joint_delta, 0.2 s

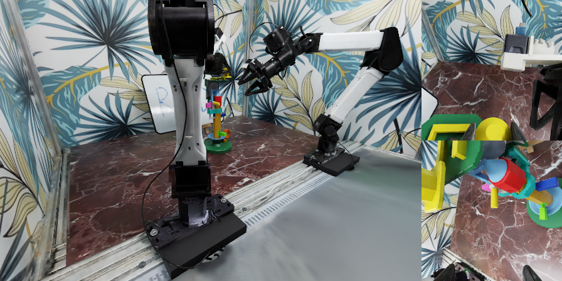R joints 45 61 60 -36 -6 53, 224 -55 276, 47 65 -60, 12 -72 -69, 58. L joints -30 82 72 -11 49 17, 290 -14 340, 13 -96 -25, -99 -13 -1, 28. Camera -301 462 349, 77 -53 -36, -57 -82 0

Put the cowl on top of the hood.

R500500500500500500499 L505515504505513470472
